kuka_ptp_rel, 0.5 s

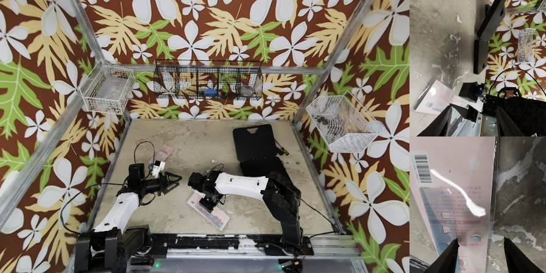R joints 62 114 80 -56 1 9, 167 19 29, 0 -2 -100, 80 -61 1, 56. L joints 6 63 24 -12 66 -38, 230 173 140, 34 -88 -33, 8 -32 94, 54. Camera -103 56 882, 63 0 -78, 1 -100 1

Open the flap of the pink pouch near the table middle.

R: PTP_REL {A1 -0.02, A2 -0.20, A3 -1.38, A4 1.00, A5 0.00, A6 -0.02}
R: GRIP(57.1)
L: PTP_REL {A1 -0.15, A2 -5.02, A3 -2.97, A4 0.57, A5 -0.25, A6 -2.89}
L: GRIP(50.2)
